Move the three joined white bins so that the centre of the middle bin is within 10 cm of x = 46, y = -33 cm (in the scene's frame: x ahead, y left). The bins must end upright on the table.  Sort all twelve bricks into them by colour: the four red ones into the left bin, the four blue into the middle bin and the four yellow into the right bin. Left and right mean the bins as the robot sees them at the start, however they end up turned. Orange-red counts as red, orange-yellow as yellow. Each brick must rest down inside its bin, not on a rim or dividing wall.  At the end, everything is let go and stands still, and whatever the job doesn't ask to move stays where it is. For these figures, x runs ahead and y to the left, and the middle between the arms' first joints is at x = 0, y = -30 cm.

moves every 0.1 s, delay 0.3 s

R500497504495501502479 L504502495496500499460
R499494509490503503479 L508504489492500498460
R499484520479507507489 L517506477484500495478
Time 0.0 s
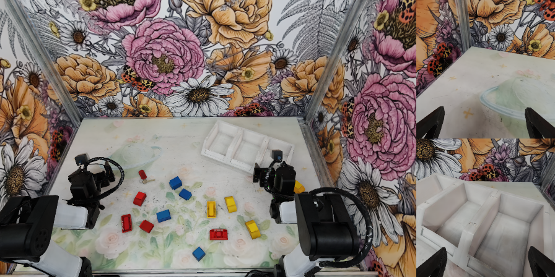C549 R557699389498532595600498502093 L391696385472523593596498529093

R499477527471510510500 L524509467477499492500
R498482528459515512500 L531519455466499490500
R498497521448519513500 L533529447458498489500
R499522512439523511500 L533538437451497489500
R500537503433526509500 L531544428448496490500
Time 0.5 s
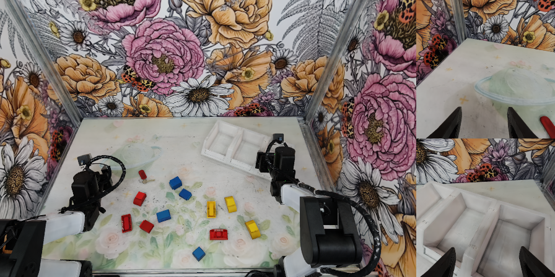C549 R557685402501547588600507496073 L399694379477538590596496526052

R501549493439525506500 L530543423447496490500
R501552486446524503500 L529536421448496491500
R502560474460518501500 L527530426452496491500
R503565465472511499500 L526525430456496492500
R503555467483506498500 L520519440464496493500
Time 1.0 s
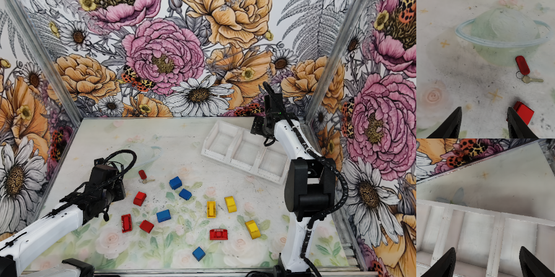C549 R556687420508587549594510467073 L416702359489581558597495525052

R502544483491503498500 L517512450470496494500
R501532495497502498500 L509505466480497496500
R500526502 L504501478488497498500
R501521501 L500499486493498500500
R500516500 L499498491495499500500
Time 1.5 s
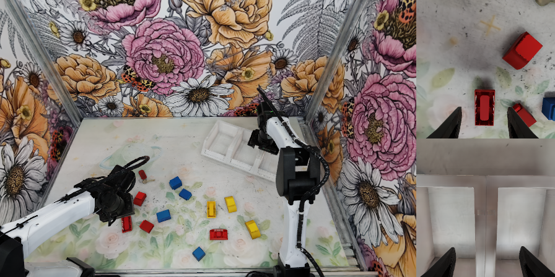C549 R556706411510596526591502458073 L425709341496598520596498528052

R500512499 L499497493496499501500
R501510498 L499497494497500501500
R501510496498501498500 L499498495
R500510496497501498500 L499499496
R500510496497501498500 L499499498
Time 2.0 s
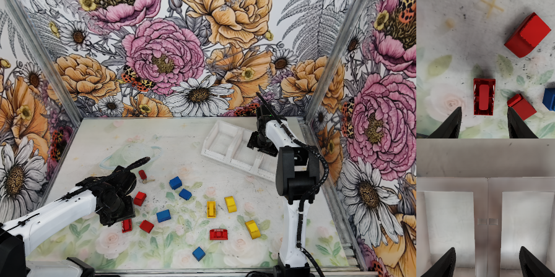C549 R556709412510595528591503458073 L425709339497599516595498530052

R499506497
R500502498
R501499498
R501499498
R501499499
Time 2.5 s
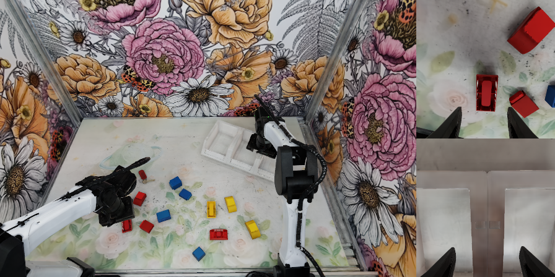C549 R556712411512596526590500457073 L425709338496599514595499530052

hold
hold
hold
hold
hold
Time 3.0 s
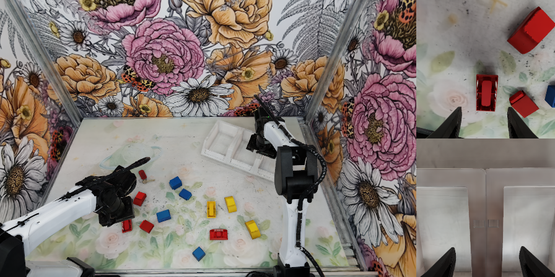C549 R556712411512596525590500457073 L425709338496599514595499530052

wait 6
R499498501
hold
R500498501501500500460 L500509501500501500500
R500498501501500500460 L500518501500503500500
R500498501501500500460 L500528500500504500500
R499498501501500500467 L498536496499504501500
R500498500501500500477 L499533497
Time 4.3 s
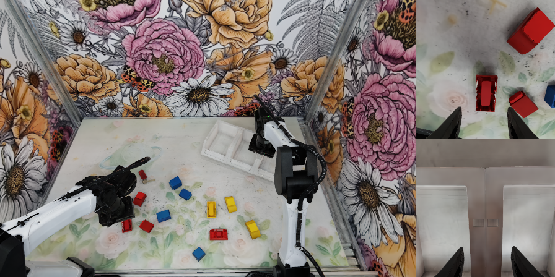C549 R556712411512596525590500457034 L426709339497599516596498529052

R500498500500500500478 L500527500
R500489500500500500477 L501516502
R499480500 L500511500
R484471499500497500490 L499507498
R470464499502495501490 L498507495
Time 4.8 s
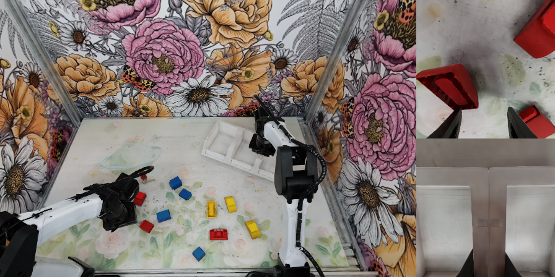C549 R556712411512596525590500457024 L425720339497599515596499527052

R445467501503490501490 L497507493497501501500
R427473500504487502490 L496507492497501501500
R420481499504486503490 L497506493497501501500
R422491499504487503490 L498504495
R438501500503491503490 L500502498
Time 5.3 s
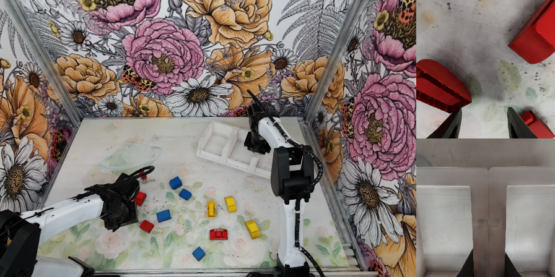C549 R544705409512597523594497465024 L426720339497599516596498527052

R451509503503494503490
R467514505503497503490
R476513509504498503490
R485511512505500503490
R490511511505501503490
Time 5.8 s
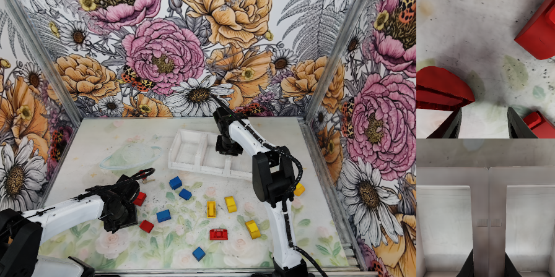C549 R519708405508597523598497482024 L425721338497599515597499526052

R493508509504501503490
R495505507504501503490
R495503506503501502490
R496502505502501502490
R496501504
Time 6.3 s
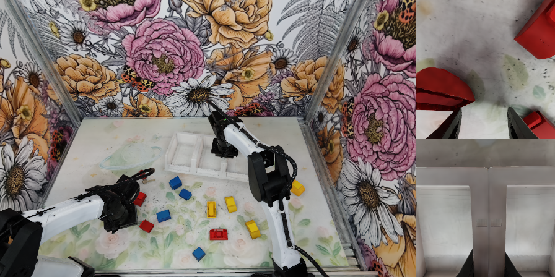C549 R517711407506596526598498482024 L425721338497599514597499526052

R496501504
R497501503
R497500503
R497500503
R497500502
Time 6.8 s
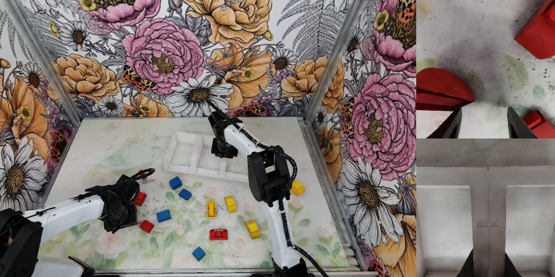C549 R516711407506596527598499481024 L425721338497599514597499526052

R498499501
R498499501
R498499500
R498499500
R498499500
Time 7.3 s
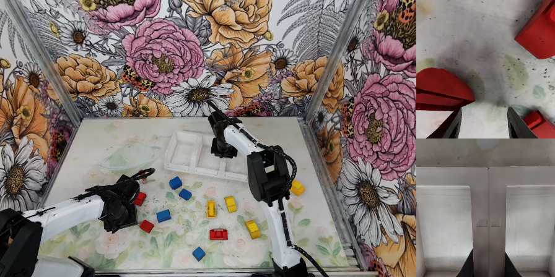C549 R516712408506596528598500481024 L425721338497599514597499526052

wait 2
R499499500500500500535 L500492500
R500499500500500500535 L499484500
R501489500500500500527 L498467502500498500500
R502479497 L498451505502496499500
R500461492498497498500 L490452510502487499500
R499448486496493497500 L478463509500478499500
R486454468492478494500 L467485508497468500500
R475465452488463492500 L464498510497464501500
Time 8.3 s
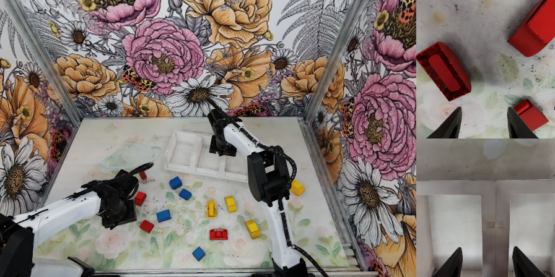C549 R514706411503595531598503481058 L425711340498599517596497528052

R465487435485449489500 L470505511499466501500
R459498430485440490500 L476506514501471501500
R458506431487436492500 L486501513503481501500
R459512432489435493500 L492497511504489501500
R458522434491442495500 L496494509504494501500
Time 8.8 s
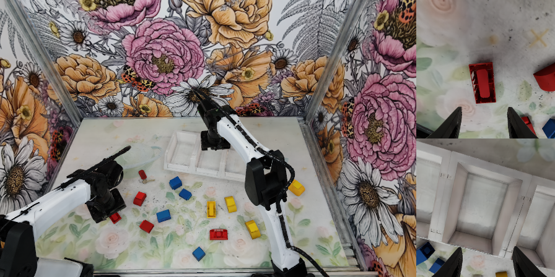C549 R500694398496597525597498523058 L414711343492599509577500564052

R455528434494449498500 L497494508504496501500
R461538445496466500500 L496494507504497501500
R468544457498481501500 L496494507503497501500
R483542479500492501500 L497494506503498501500
R493538494501497501500 L498494505
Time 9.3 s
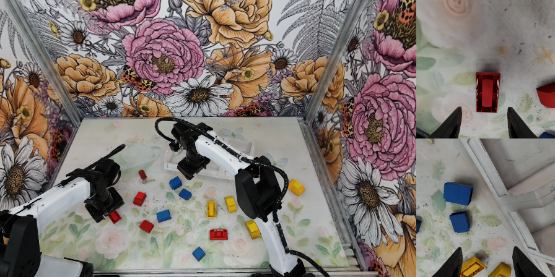C549 R481704373489599509560499580058 L413712344492599509572500570052

R501531504 L499496503
R505530504 L500497501
R508526500497500498500 L500498501
R511523497496500496500
R512519495495500496500
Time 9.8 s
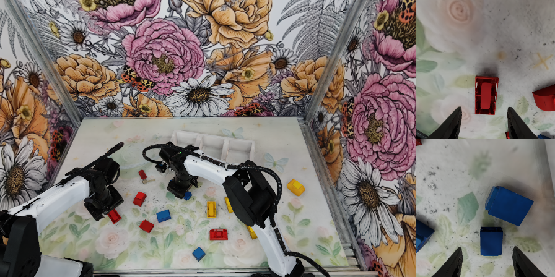C549 R473715368484598512553498585058 L412711346491599511570499571052

R513517494495500495500
R514517493495500495500
R514517493494500495500
R513515493495500495500
R509510494496500496500
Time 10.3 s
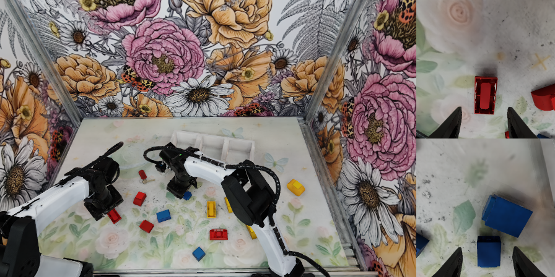C549 R473717369483598513554498584058 L412710346491599511570499571052

R505504495498499498500
R502500497
R501499498
R500498499
R499497500
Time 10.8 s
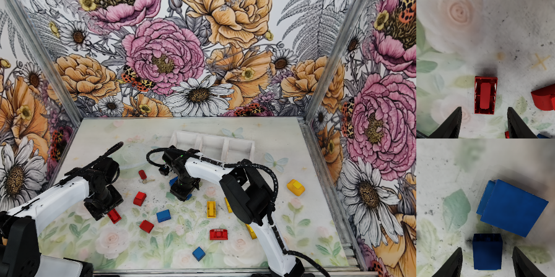C549 R476721368487599508554500584058 L412710346491599511570499571052

R499497500
R499497500
R499497501
R499497501
R499497501
R499497501
R499497501
R499497501
R499497501
R499497501
R499497501
R499497501
R499499501500500500460 L500508500500502500505
R500499502500500500460 L500516499500504500505
R500500502500500500462 L500525499499505501500
R500500502500500500471 L500534497498505501500
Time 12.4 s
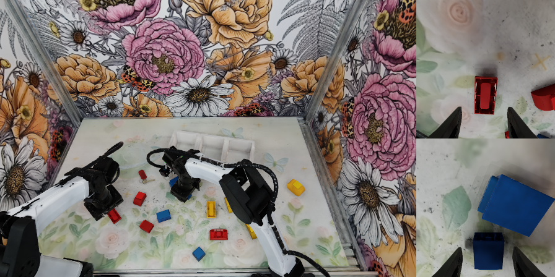C549 R476721367488599508554500584039 L412710346491599512570498571053

R500490503500500500471 L500533498498503501500
R500480502500500500471 L500530499
R501458507502499500490 L500520500
R503440512504498501490 L500513500
R514431532512494498490 L500510498
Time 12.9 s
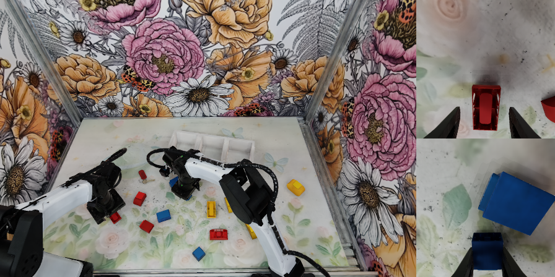C549 R477721367489599507553500585031 L412718346491599512572499569056

R526432549518489495490 L500510496
R539449564522486490490 L499510494497502500500
R546464573525483485490 L499510494497502501500
R547476577526481482490 L499508494497501501500
R544482581528480481490 L500505496
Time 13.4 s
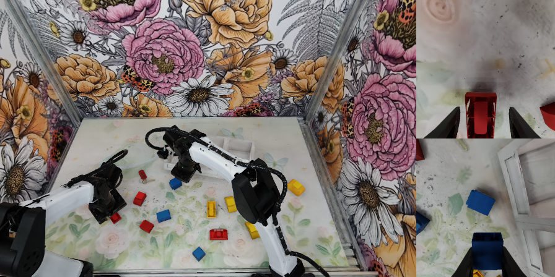C549 R480697380485597521547488588031 L412720347491599514573497569056

R537495582523484485490 L500502499
R533510582516488488490
R522536565510493492490
R514557545505495494490
R505567522502496495490
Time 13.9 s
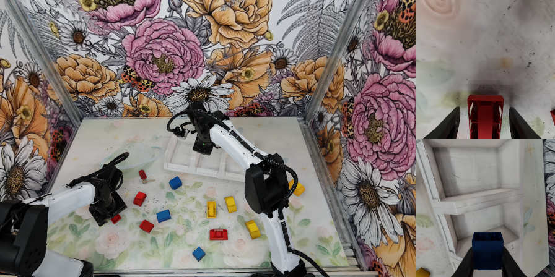C549 R498689408494589545527458587031 L412722346491599512573499568056

R495568513502497497490
R492557510503498499490
R491546510504499500490
R491529510505500500490
R492519510504500500490
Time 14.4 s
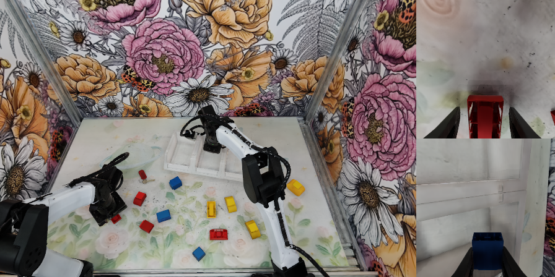C549 R505709417497589545521456587031 L412722346491599511573499568056

R494514508
R497515505
R498516504
R498516504
R498515502
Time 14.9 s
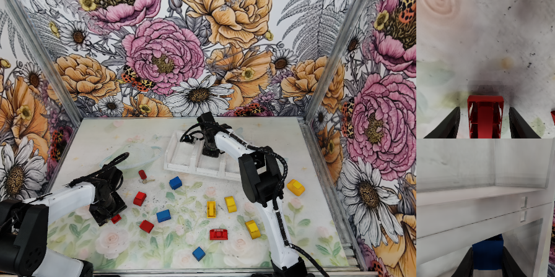C549 R503713419496587549521453586031 L411722346490599511573499568056

R499509501
hold
R500496502
R501496502
R501497501
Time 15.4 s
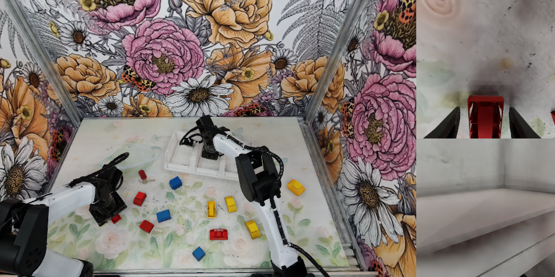C549 R502718419497588548520454586031 L411722346490599511573499568056

R501497500
R501497500
R500497500
R501497500
R501497500
R500497500
R500497500
R500498500
R500498500
R500498500
R500498500
R500498500
R500498500
R500498500500500500527 L500500500500500499460
R500498500500500500527 L500500500500501499460
R500488500500500500523 L501500500500501500462
R500478501 L501500500500501499470
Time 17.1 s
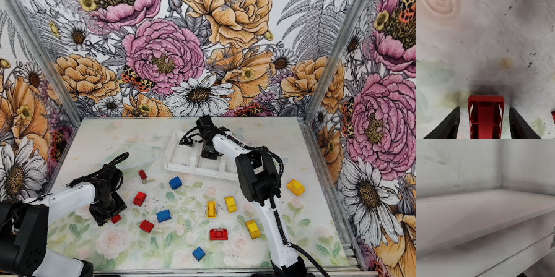C549 R502717420497587548521453586033 L411722346490599511573499568038

R500460497500501501500 L501490500500500499470
R499445492 L502481501501500499470
R498445467496506504500 L511465513504497498490
R495451445493509507500 L520451527508494496490
R492470421488513509500 L533448544513488493490
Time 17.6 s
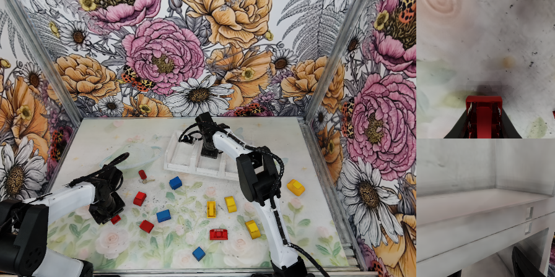C549 R502710419497588548522454586056 L411721345490599509573501568030

R491489408484515509500 L542452551514484491490
R491506404481518509500 L547464555514481488490
R492513405481520510500 L549471558514478487490
R492514406481521510500 L550475561515477485490
R492512407482522510500 L553474566517477483490
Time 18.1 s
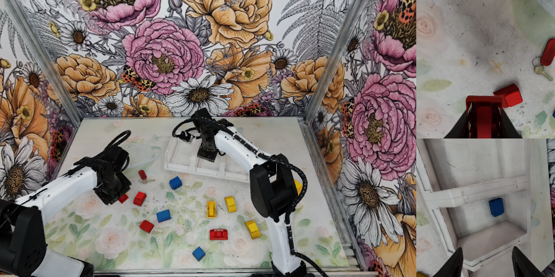C549 R499694393495591540537464586056 L424703363495597525566485573030

R491510409483523510500 L554473571518477482490
R492511408482523509500 L554473573519477481490
R493514408483522507500 L554474574518478481490
R494517407484520505500 L554474573518479481490
R495523409488516503500 L554477574515482483490
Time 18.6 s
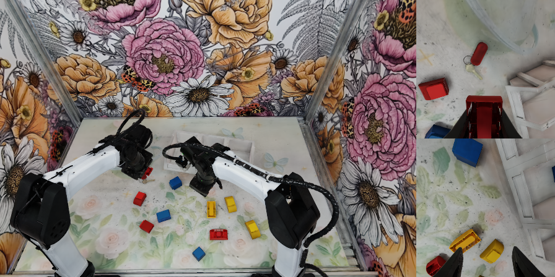C549 R495697357492597524559486579056 L444695386504592540542462582030

R496527411491513502500 L555480574513486486490
R496536428494510501500 L551492568509490491490
R495542445496509501500 L545505558504493495490
R495544472498508502500 L529530535500496498490
R496542490499507502500 L516548518499497500490
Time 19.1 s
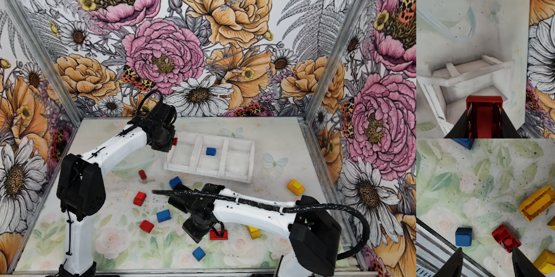C549 R492704319491599512568498573056 L467689417511581557518442579030

R495536500500505501500 L504556502497498501490
R495532503 L505551506
R497522502 L507539508504499497490
R500515501 L508529510506499496490
R503511500 L508514510506499496490
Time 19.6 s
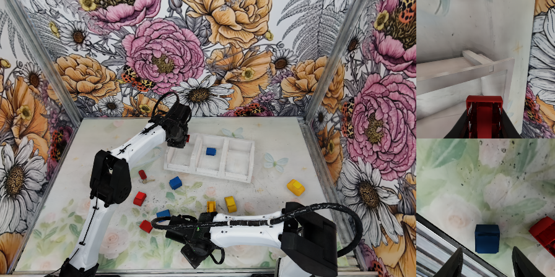C549 R490717312490599511573500568056 L472706424509584553517446583030

R505511499 L509503511506499496490
R507511499499500497500 L508498510505499497490
R508511498499500496500 L507499507504499498490
R507510499499500496500 L506500506503499498490
R504506499 L506500506503499498490
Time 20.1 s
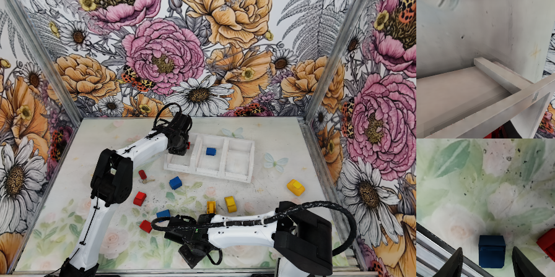C549 R488719313487598512573502568056 L473713425510583555516444581030

R502503500 L505501505503499498490
L504500503
L503498502
hold
hold
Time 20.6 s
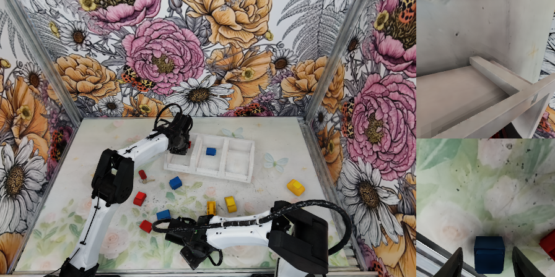C549 R490721312490599511573500568056 L474714426511581557514442580030

L499501499
L498501499
L498501499
L499501499
L499501499
hold
L499501499
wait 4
